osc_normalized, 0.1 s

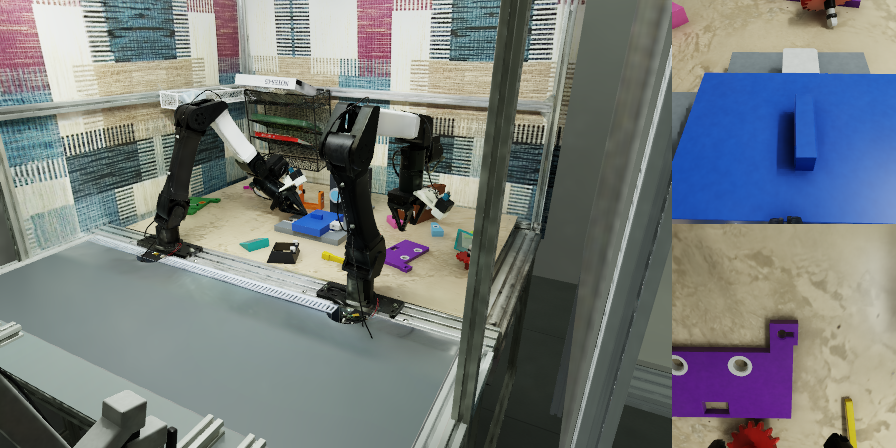R 194 -344 135, 1 0 -100, -97 25 -1, 50. L 319 49 52, -2 -89 -46, -100 2 -1, 1. Camera -864 -705 576, 82 44 -37, 47 -88 0

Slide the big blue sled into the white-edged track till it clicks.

[0.000, 0.000, 0.000, 0.000, 0.000, 0.000, -0.06, 0.002, 0.011, 0.000, 0.000, 0.000, 0.000, 0.96]
